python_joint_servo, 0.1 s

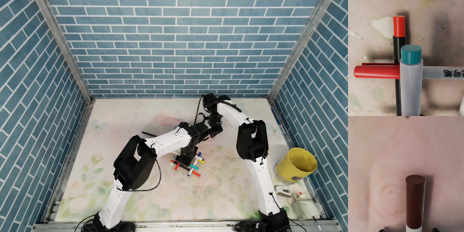R joints 18 147 130 -73 1 -85, 467 -156 16, -1 -1 -100, 98 22 -1, 39. L joints -48 125 98 -62 0 -108, 282 -8 50, 1 -2 -100, 87 -50 2, 12. Camera -117 61 880, 63 -2 -77, -1 -100 1
right.servo_j([0.310, 2.563, 2.267, -1.277, 0.013, -1.489])
right.gripper.move(0.039)
left.servo_j([-0.832, 2.176, 1.716, -1.085, 0.000, -1.887])
left.gripper.move(0.012)

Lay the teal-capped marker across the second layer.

right.servo_j([0.312, 2.556, 2.242, -1.247, 0.009, -1.479])
left.servo_j([-0.832, 2.199, 1.705, -1.074, 0.000, -1.870])
left.gripper.move(0.000)
